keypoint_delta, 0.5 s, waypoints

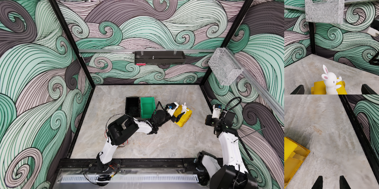R 468 723 396, 18 68 71, 97 1 -25, 24. L 251 673 438, 84 -5 53, 54 0 -84, 79. Camera 880, 0 76 64, 100 0 0

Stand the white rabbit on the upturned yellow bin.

R500499500504501499495501501 L497488497502496498496494505
